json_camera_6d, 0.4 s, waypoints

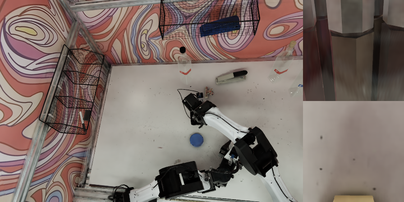R 246 89 1094, 20 17 96, 98 -9 -19, 44. L 372 178 945, 53 -80 29, 83 42 -38, 60. Camera 1064, -21 -44 -88
{"right": {"position": [0.246, 0.089, 1.094], "rotation": [-0.054, -0.981, 0.185, 0.977, -0.090, -0.191], "gripper": 0.044}, "left": {"position": [0.372, 0.178, 0.945], "rotation": [-0.185, -0.439, -0.879, 0.826, 0.416, -0.381], "gripper": 0.060}}

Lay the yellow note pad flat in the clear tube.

{"right": {"position": [0.247, 0.089, 1.095], "rotation": [-0.058, -0.981, 0.187, 0.977, -0.095, -0.191], "gripper": 0.014}, "left": {"position": [0.370, 0.193, 0.970], "rotation": [-0.089, -0.466, -0.880, 0.839, 0.442, -0.318], "gripper": 0.045}}
